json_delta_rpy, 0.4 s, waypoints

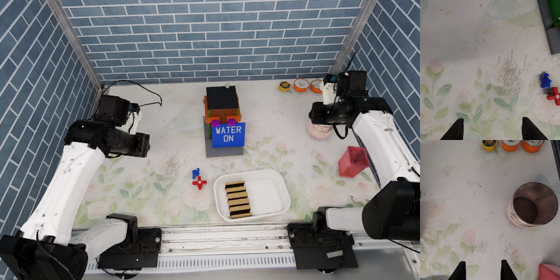R 336 -324 217, 61 3 -79, -3 -100 -6, 33. L 237 263 215, 46 -9 -89, -18 -98 1, 60. Camera -179 35 836, 57 0 -82, -3 -100 -2

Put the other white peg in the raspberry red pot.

{"right": {"position": {"x": 83.7, "y": 148.7, "z": 34.1}, "rotation": {"roll": -0.9, "pitch": -9.7, "yaw": 26.2}, "grip": 0.37}, "left": {"position": {"x": -0.1, "y": 0.0, "z": -0.1}, "rotation": {"roll": 0.0, "pitch": 0.1, "yaw": 0.0}}}
